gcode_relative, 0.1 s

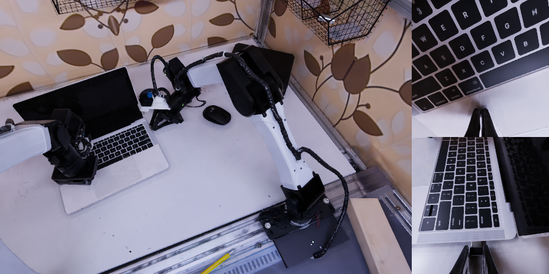R 424 -27 17, -7 78 -63, 100 6 -3, 13. L 298 204 23, 2 0 -100, -32 -95 0, 0. Camera -117 3 715, 52 -20 -83, -36 -93 0

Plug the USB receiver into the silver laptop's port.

T1 G91 G1 X0.0 Y0.0 Z0.0 A-0.2 B0.1 C0.1 S0.0
